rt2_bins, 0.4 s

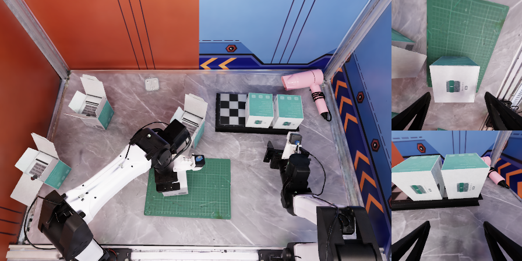R 374 -316 70, 90 -8 -42, -10 -99 -3, 94. L 250 74 133, -1 -12 -99, -99 -13 3, 93. Camera 6 -14 950, 44 1 -90, 1 -100 -1

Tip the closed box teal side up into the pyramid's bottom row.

0 128 128 128 128 128 128 0 134 121 130 130 127 127 1
